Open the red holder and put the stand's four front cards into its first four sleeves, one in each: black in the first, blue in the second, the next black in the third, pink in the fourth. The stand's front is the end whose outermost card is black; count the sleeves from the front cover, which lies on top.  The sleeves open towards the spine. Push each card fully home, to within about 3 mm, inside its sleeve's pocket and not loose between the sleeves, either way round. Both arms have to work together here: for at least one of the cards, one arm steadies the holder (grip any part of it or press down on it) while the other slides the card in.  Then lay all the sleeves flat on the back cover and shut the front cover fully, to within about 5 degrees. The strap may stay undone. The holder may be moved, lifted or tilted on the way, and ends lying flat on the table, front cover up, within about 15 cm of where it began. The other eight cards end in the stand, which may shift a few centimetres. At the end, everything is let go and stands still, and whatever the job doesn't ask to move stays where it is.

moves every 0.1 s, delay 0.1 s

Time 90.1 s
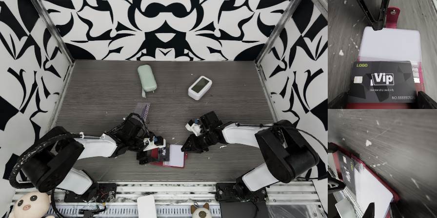C559 R525706318431571487571570509018 L497704317575567501501500400084

R502510494497500496500 L497500505500498500500
R502510495497500496500 L498500504
R502510495497500496500 L499500503
R502510495497500496500 L499500502
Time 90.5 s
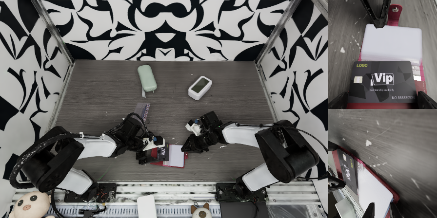C559 R525706318431571487571570509018 L496704317574567502502500400084

R502510495497500496500 L499500502
R502509495497500497500 L499500502
R502510495497500496500
R502510495497500496500
R502510495497500496500
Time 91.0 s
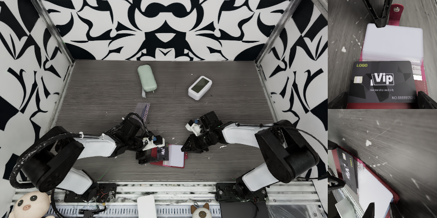C559 R525706318431571487571570509018 L496704318574567502503500400084

R502510495497500496500
R502510495497500496500
R502510495497500496500 L501499501
R502510495497500496500 L502499501
R502510495497500496500 L503499500500501499500
R502510495497500496500 L504499499
R502510495497500496500 L504499498500502499500
R502510495497500496500 L504499498
R502510495497500496500 L503500498
R502510495497500496500 L503500498
R502510495497500496500 L503500498
R502510495497500496500 L503500498
R502510495497500496500 L503500499
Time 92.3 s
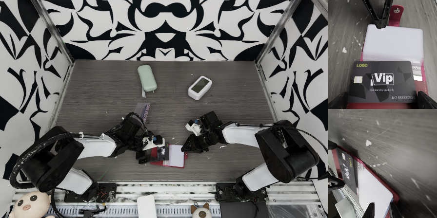C559 R525706318431571487571570509018 L496704318575566502502500400084

R502510495497500496500 L502499499
R502510495497500496500 L502499500
R502510495497500496500 L502498500
R502510495497500496500 L502498500
R502510495497500496500 L502499501
R502510495497500496500 L502499501
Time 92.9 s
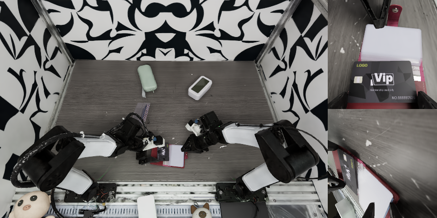C559 R525706318431571487571570509018 L496704317575566501502500400084

R502510495497500496500 L501499502
R502510495497500496500 L501498501
R502510495497500496500
R502509495497500497500
R502510495497500496500
R502510495497500496500 L501500498500501500500
R502510495497500496500 L503500496
R502510495497500496500 L504499495500503500500
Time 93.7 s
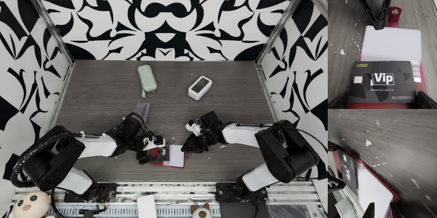C559 R525706318431571487571570509018 L497704317575566501501500400084

R502510495497500496500 L504499494
R502509495497500497500 L504500494500503500500
R502510495497500496500 L503501492500503501500
R502510495497500496500 L502501495
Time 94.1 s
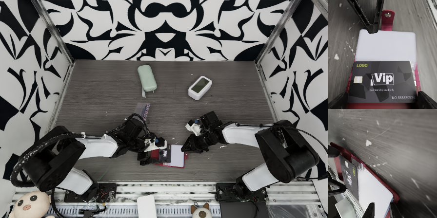C559 R525706318431571487571570509018 L498704315575566498498500400084

R502510494497500496500 L500501497
R502510495497500496500 L499501499
R502510495497500496500 L498501499
R502510495497500496500 L498502499
R502510495497500496500 L498502499
R502510495497500496500 L498501500
R502509495497500496500 L498501499
R502510495497500496500 L498501499
R502510495497500496500 L498502499
R502510495497500496500 L498501499
R502510495497500496500 L499501499
R502510495497500496500 L499501500
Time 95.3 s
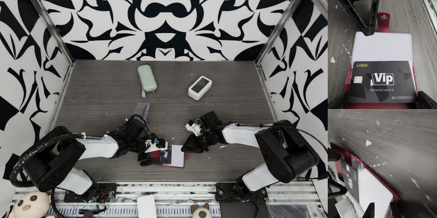C559 R525706318431571487571570509018 L499703314575566497496500400084

R502510495497500496500
R502510495497500496500
R502509495497500497500
R502510495497500496500
R502510495497500496500
R502510495497500496500 L498501503500499500500
R502510495497500496500 L496501506500498500500
R502510495497500496500 L496500506
R502510495497500496500 L496501507500497500500
R502510495497500496500 L494501509500496500500
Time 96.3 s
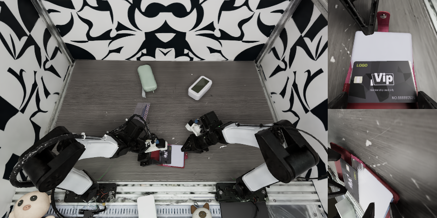C559 R525706318431571487571570509018 L499704314575566497496501400084

R502510495497500496500 L495501509500496500500
R502510495497500496500 L496501508500497500500
R502510495497500496500 L496502507
R502510495497500496500 L497502507
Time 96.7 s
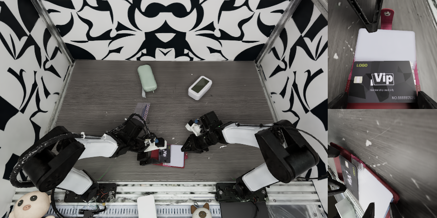C559 R525706318431571487571570509018 L498704316575567499498500400084

R502510495497500496500 L497502506
R502510495497500496500 L499501505
R502510495497500496500 L500500505
R502510495497500496500 L500500505
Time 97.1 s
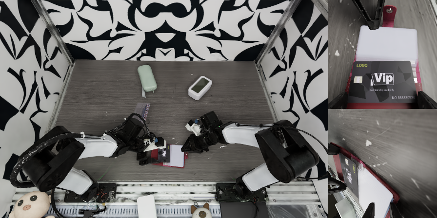C559 R525706318431571487571570509018 L497704316574567499499500400084

R502510495497500496500 L500500505
R502510495497500496500 L501499505
R502510495497500496500 L502498504
R502510495497500496500 L502497502
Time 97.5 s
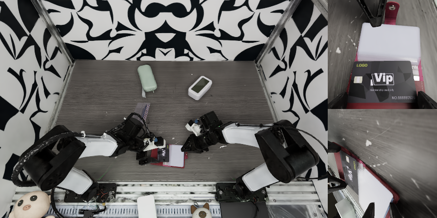C559 R525706318431571487571570509018 L496705317574568500500500400084

R502510495497500496500 L502497502
R502510495497500496500 L502497501
R502510495497500496500 L502498500
R502510494497500496500 L502498499
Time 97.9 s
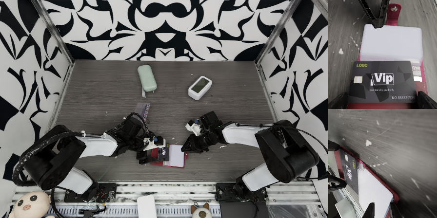C559 R525706318431571487571570509018 L497705317574567500500501400084

R502510495497500496500
R502510495497500496500
R502510495497500496500
R502510495497500496500
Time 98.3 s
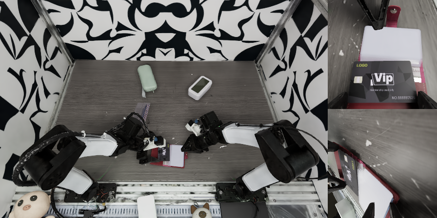C559 R525706318431571487571570509018 L497704317575566500500500400084

R502510494497500496500
R502509495497500496500
R502510495497500496500 L500499499
R502510495497500496500 L501499498
R502510495497500496500 L501499498
R502510495497500496500 L501499498
R502510495497500496500 L501499498
R502509495497500497500 L501499498
R502510495497500496500
R502510495497500496500
R502510495497500496500
R502510495497500496500
R502510495497500496500
